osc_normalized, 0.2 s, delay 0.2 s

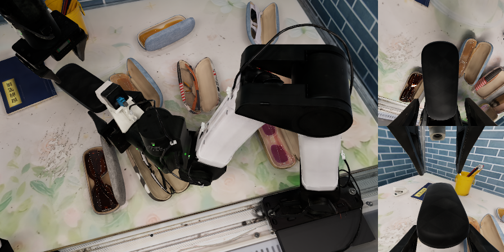R 263 62 148, 83 55 -7, 56 -82 10, 59. L 327 115 210, 9 -11 -99, 58 -80 14, 57. Camera -143 -11 694, 50 -12 -86, -25 -97 -1

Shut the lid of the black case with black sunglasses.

[0.008, -0.002, 0.001, 0.010, -0.002, -0.004, -0.02, 0.002, -0.004, -0.003, 0.000, 0.000, 0.000, -0.26]
